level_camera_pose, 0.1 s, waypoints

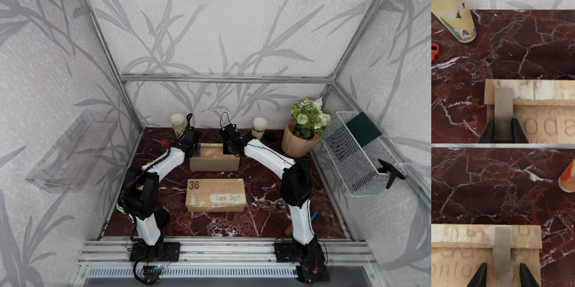R 94 727 593, -1 80 60, 100 0 1, 33. L -116 739 595, 0 74 67, 100 1 -1, 16. Camera 879, 1 76 65, 100 -1 0
R523682398499580560600500501033 L471685399500574567600501499016

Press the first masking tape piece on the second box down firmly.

R523685399501580560600499500034 L471685399500574567600500500012
